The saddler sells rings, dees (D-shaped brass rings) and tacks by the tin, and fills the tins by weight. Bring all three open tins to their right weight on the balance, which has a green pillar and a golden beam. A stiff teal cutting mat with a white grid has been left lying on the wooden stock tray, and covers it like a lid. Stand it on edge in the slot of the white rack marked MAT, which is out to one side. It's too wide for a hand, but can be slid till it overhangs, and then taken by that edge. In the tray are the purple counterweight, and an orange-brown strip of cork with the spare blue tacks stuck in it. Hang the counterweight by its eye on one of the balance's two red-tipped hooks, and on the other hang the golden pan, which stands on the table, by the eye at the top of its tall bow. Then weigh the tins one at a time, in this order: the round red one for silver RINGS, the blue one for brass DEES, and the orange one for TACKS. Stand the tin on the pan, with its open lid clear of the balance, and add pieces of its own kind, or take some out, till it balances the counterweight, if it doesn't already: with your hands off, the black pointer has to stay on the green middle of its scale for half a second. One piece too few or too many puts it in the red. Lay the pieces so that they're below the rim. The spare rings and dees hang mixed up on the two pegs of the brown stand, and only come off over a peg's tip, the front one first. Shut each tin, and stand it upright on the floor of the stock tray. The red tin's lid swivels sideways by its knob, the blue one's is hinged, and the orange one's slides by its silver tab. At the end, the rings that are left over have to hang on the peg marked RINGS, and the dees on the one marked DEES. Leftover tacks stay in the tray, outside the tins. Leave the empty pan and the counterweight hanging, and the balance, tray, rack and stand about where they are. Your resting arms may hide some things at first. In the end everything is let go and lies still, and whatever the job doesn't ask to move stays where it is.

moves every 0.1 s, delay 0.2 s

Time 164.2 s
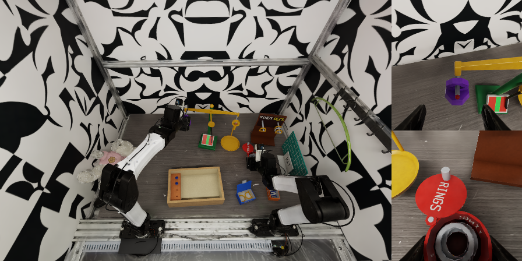C552 R585712376496558581600499506066 L485662405520552583597499477064

R459466504508491501490
R473470505508496502490
R473471511511497503490
R472472515513498503490
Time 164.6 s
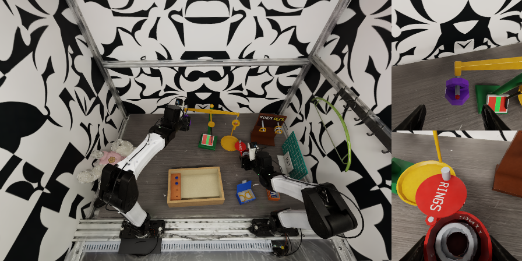C552 R571706374484556581598499520066 L485662405520552583597499477064

R469471518514497504490
R471470520515497505490
R478467521515499506490
R484468524514501506490
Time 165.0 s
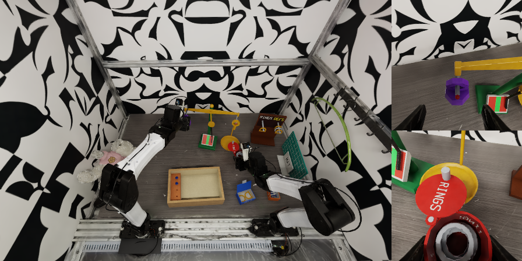C552 R563707374480555581597497526066 L485662405520552583597499477064

R488469525513502505490
R491471525512502505490
R493473522511502505490
R493474521510502505490
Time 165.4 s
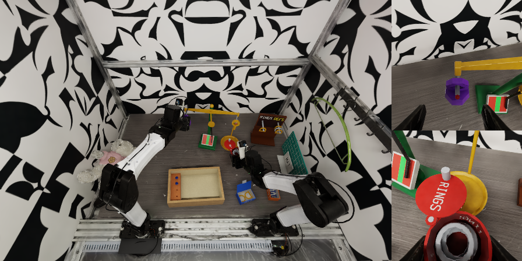C552 R560705378479552583596497527066 L485662405520552583597499477064

R494475521510502505490
R494475521510501505490
R495475519510501505490
R495474516510501504490
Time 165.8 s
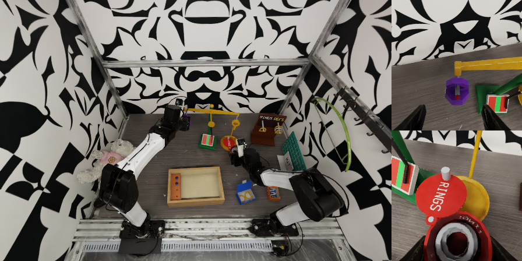C552 R558706381479552583596497527066 L485662405520552583597499477064

R495474514510501504490
R495474512510501504490
R496475512509501504490
R496475512509501504490
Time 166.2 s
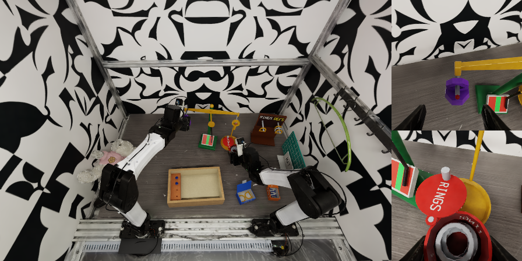C552 R558706382479551583596497527066 L485662405520552583597499477064

R497477511508501504490
R498482508507501503490
R499489504504501502490
R500494501
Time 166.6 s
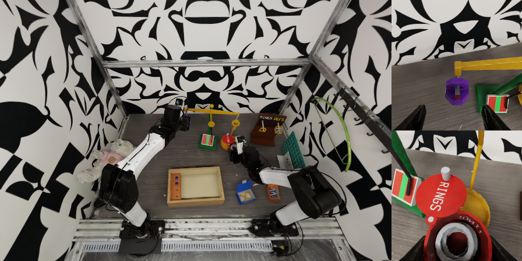C552 R557701385477545586596498526066 L485662405520552583597499477064

R501497500
R501498500
R500498500
R500498500
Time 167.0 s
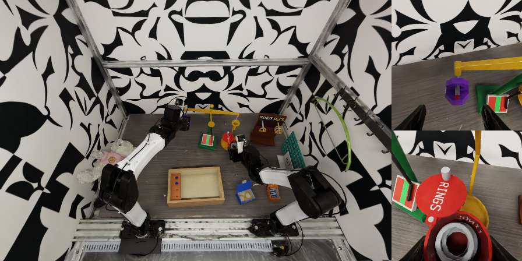C552 R557700385478544587597498525066 L485662405520552583597499477064

R500498500
R500498500
hold
hold
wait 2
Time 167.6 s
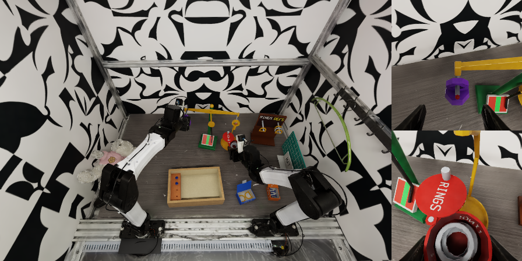C552 R557699385478543587597499525066 L485662405520552583597499477064

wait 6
R498503507
R495504515
R493507521501500500490
R494514521
R497515514
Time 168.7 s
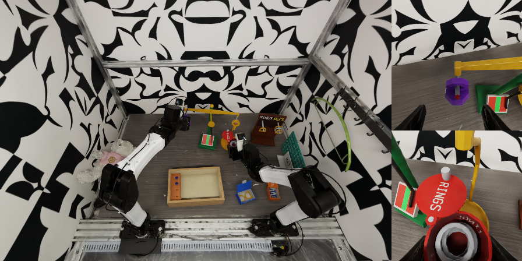C552 R555698389477542588597499525066 L485662405520552583597499477064

R498513512
R498509512
R498509513502499501490
R499508509
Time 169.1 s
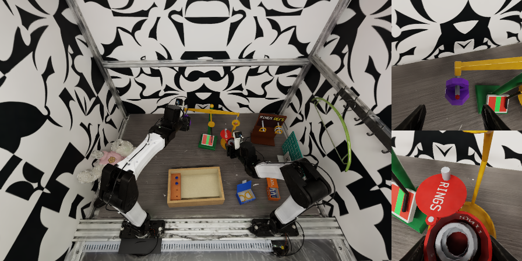C552 R554702393478544587597499525066 L485662405520552583597499477064

R500509506
R499510505
R498512506502499501490
R499513505
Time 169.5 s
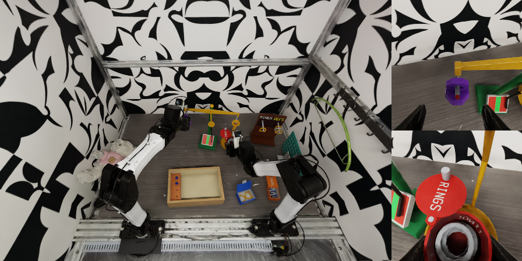C552 R554703395478543588597499525066 L485662405520552583597499477064

R499512504
R500508502
R500506502
R501506501501499500523
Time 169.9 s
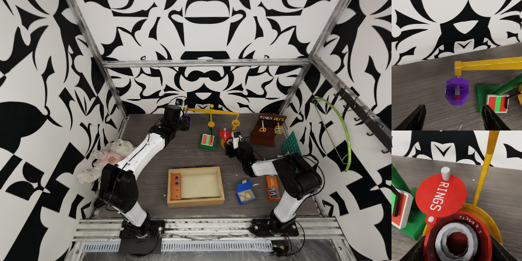C552 R554705396478542588597499525066 L485662405520552583597499477064

R501508500500499500523
R501510499499499499516
R503519495495499498500
R503523494494499497500
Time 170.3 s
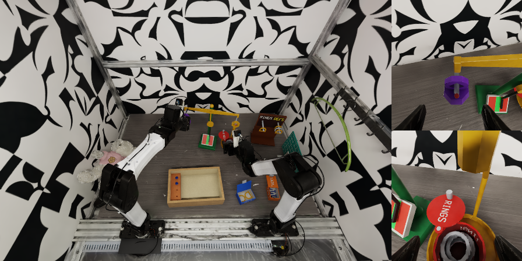C552 R553701398477535591597500525087 L485662405520552583597499477064

R503523493494499497500
R502519493495499497500
R502512494496499498500
R501507496
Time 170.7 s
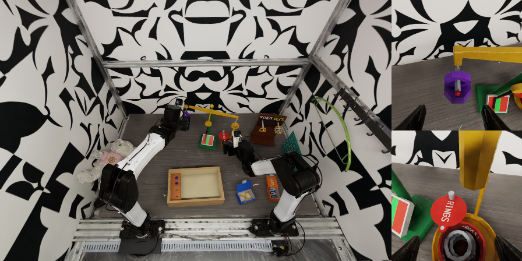C552 R553705397477539589597500525087 L485662405520552583597499477064

R501504498
R501504498
R501504498
R501502499
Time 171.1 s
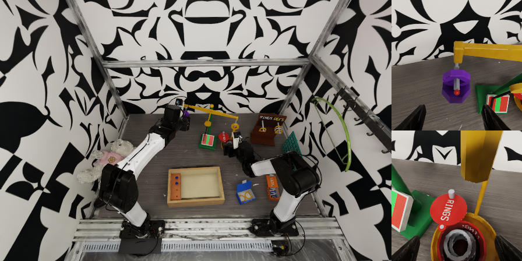C552 R553706396476540589597500526087 L485662405520552583597499477064

hold
hold
hold
hold
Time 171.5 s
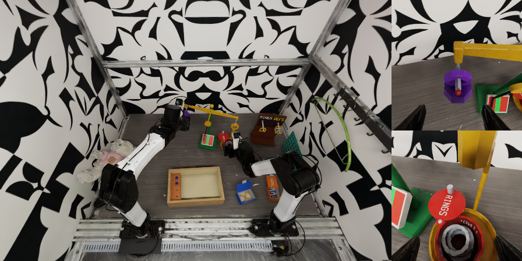C552 R554707396477541588597500526087 L485662405520552583597499477064

hold
hold
hold
hold
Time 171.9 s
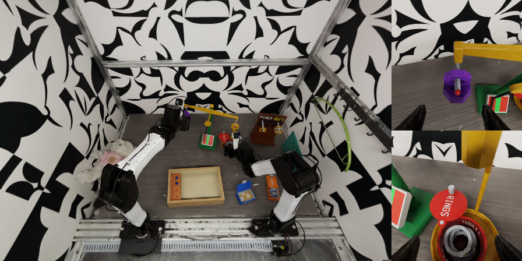C552 R554707396477541588597500526087 L485662405520552583597499477064

hold
hold
hold
hold
hold
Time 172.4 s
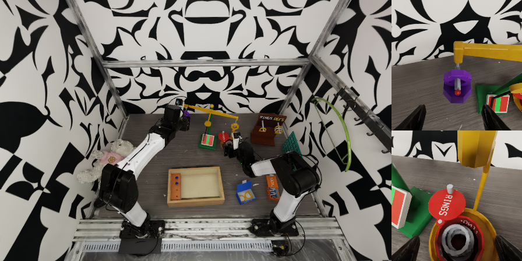C552 R554707396477541588597500526087 L485662405520552583597499477064

hold
hold
hold
hold
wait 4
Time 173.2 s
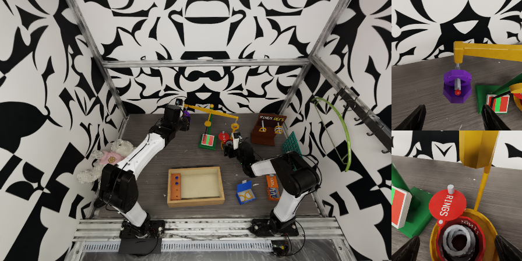C552 R554707396477541588597500526087 L485662405520552583597499477064

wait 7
R495497489496503495485
R490494478492505490485
R486492476488507486468
R484494479485508483476
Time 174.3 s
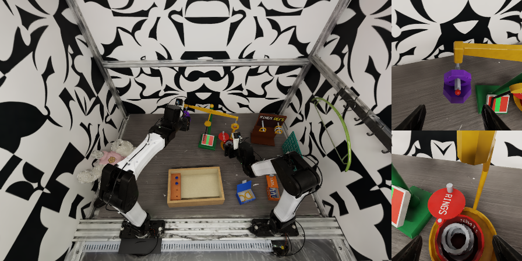C552 R553706394479544587597497525073 L485662405520552583597499477064

R491503489481511481464
R498512492478513479476
R504516495476514479476
R507522495475513478487
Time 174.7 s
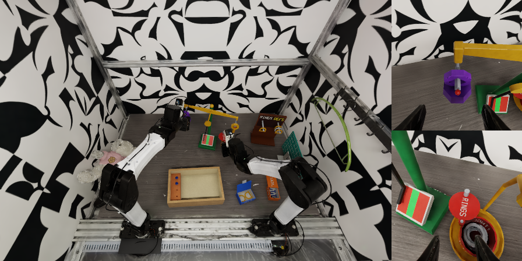C552 R544697392488554583597488521027 L485662405520552583597499477064

R514527493473513477493
R519526491472513477500
R527526490473513479500
R532526488475513481500
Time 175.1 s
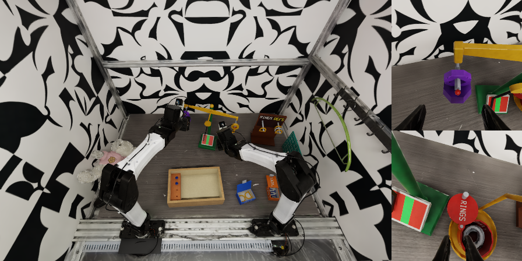C552 R543697397506569572596477514015 L485662405520552583597499477064

R531526485480510484500
R529526487485508487500
R524524491490505490500
R518521496494503493500
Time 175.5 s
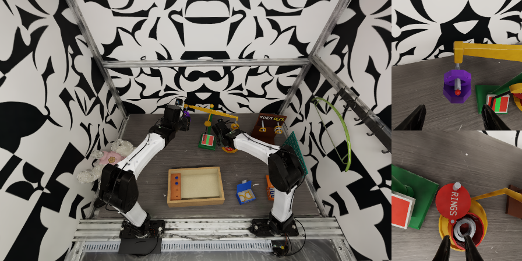C552 R547700396519579558594469512015 L485662405520552583597499477064

R513517498496502494500
R511518498496502495500
R510520498496501495500
R511521499496501495500
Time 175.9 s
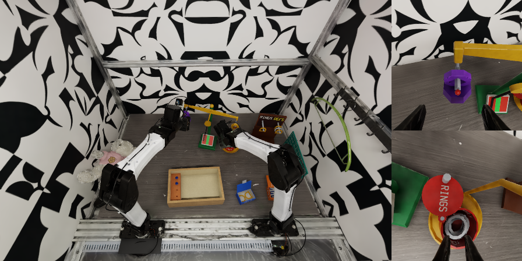C552 R550702396522580556594467510015 L485662405520552583597499477064

R511522499496501495500
R510522498496500495500
R507521497496500495500
R506519495496500495500
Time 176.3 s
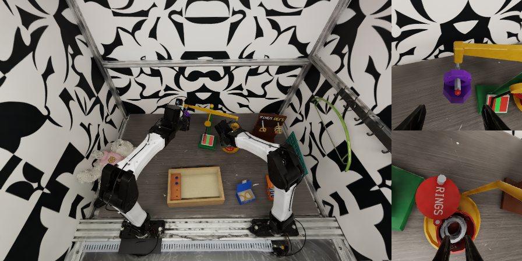C552 R552703397522580556594467509015 L485662405520552583597499477064

R505518495496500495500
R505517495496500495500
R506517494496500495500
R505515495496500496500
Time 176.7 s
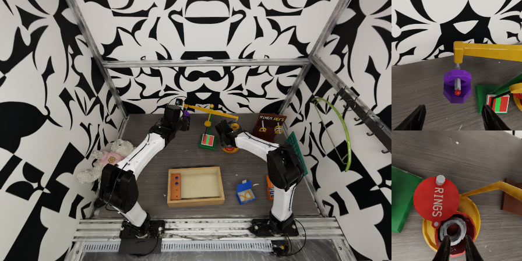C552 R552704397523580556594467510015 L485662405520552583597499477064

R504509496498501497500
R503502499
R502499499
hold
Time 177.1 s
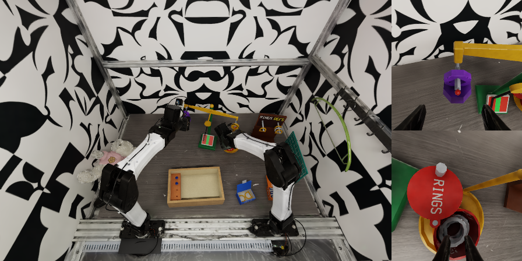C552 R553708396525581553593464511015 L485662405520552583597499477064

hold
hold
hold
R502502500
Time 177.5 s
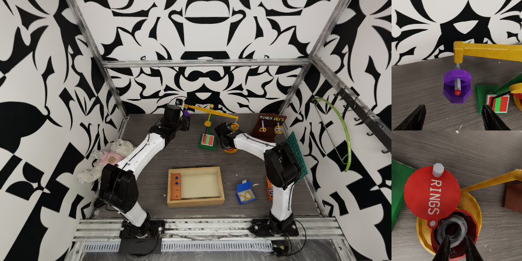C552 R554708396526581553592463510015 L485662405520552583597499477064

R503504501
R503505502
R504506505
R504507507
R504507508
R503508508
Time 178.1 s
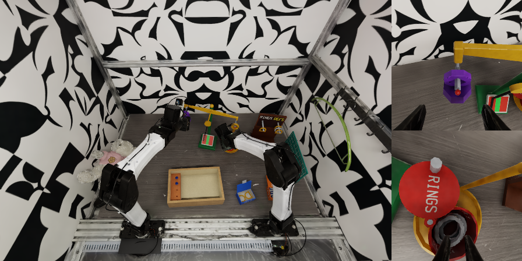C552 R555709396527581553592463510015 L485662405520552583597499477064

R502508508
R501507508
R500507507
R500506507
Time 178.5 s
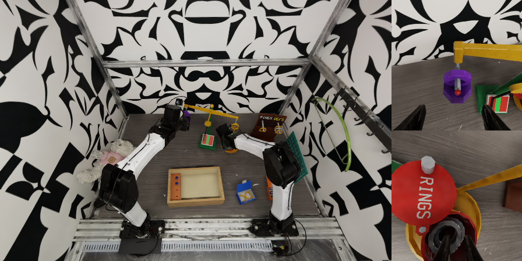C552 R556711397527581552592462510015 L485662405520552583597499477064

R499505506
R499504505
R499503504
R498503503
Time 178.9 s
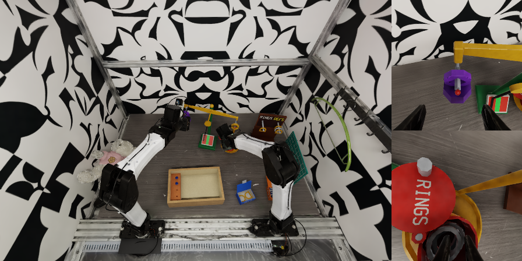C552 R557712398527580553592462510015 L485662405520552583597499477064

R498503503
R499502503
R499502502
R498501501
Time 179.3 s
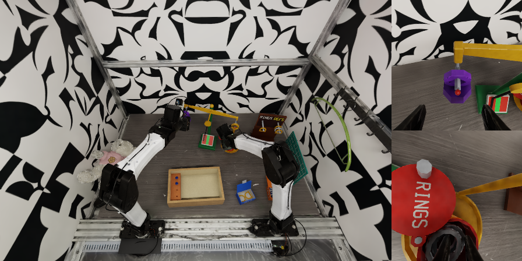C552 R557712399527580553592463510015 L485662405520552583597499477064

hold
hold
hold
hold
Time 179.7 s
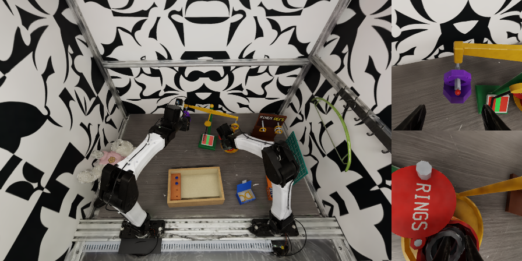C552 R557713399526581553593464510015 L485662405520552583597499477064

R500500499500499500485
R500500499499499500485
R500500499499500500491
R500500499500500500492
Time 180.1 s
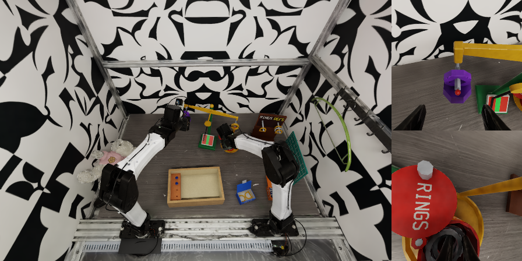C552 R556713399526581553593464510009 L485662405520552583597499477064

R500500499500500500492
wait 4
R501497499
R501493499
R501490499
R501487499
R500482499
R499476499
R495470495
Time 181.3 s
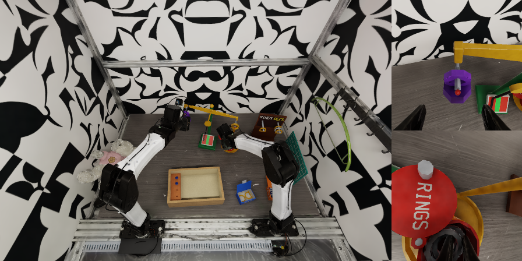C552 R557713399526581552592463511009 L485662405520552583597499477064

R490463492
R487459487504501502492
R482456483506501502492
R481459479506501502492
